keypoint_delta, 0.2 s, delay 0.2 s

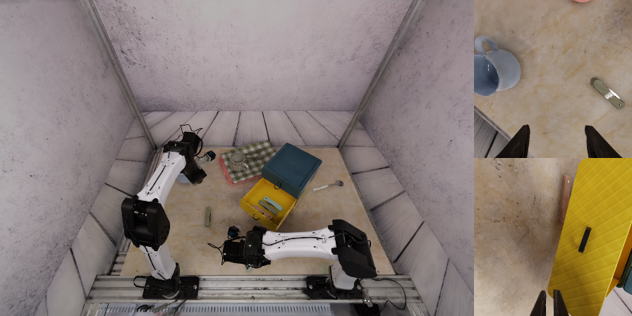R 92 775 295, 20 71 67, 26 -70 66, 9. L -180 705 512, 3 97 26, 68 17 -72, 48. Camera 903, 0 75 66, 100 0 0

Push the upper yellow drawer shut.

R530525552507479522501482513 L500500500503501497497499503
